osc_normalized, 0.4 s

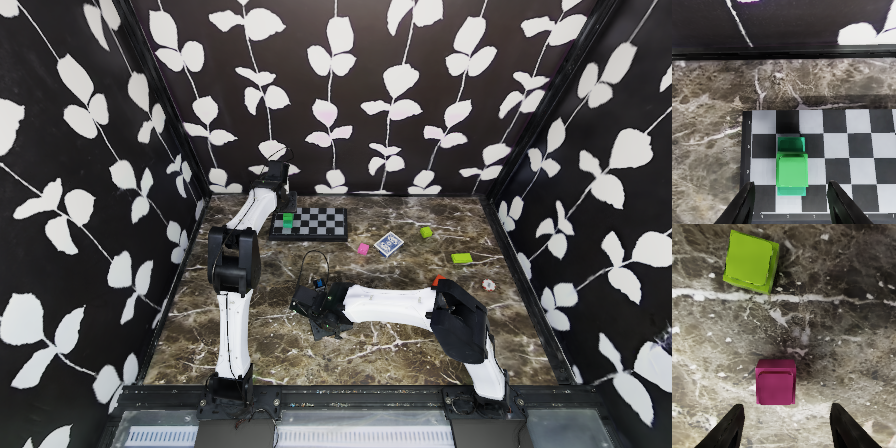R 186 86 47, 23 6 -97, 31 -95 2, 60. L 575 243 122, 56 -1 -83, -1 -100 1, 52. Camera -136 81 884, 64 -1 -77, 0 -100 2

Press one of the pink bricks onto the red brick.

[0.019, 0.034, -0.084, -0.004, 0.002, -0.002, -0.28, -0.001, 0.000, -0.010, -0.001, -0.003, -0.001, -0.12]
